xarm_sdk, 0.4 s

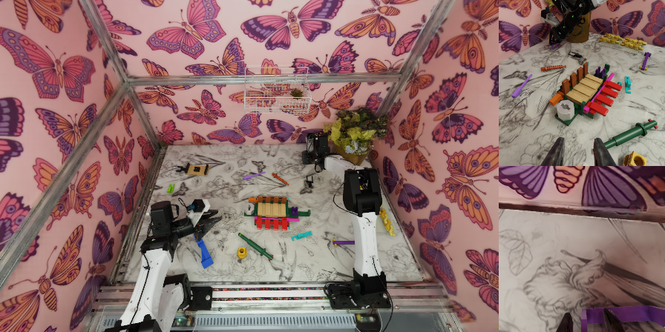R 626 -230 41, 70 10 -70, 13 -99 0, 24. L 225 186 184, 48 -84 -27, -87 -50 0, 28. Camera -120 61 885, 63 1 -78, -1 -100 -2
right.set_servo_cartesian([625.8, -230.1, 40.8, -179.8, -45.2, 7.5])
right.set_gripper_position(210)
left.set_servo_cartesian([224.6, 186.1, 183.9, 179.5, -74.2, -59.8])
left.set_gripper_position(247)

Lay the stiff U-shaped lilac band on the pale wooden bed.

right.set_servo_cartesian([626.7, -229.5, 40.5, -179.6, -45.4, 7.5])
right.set_gripper_position(178)
left.set_gripper_position(239)
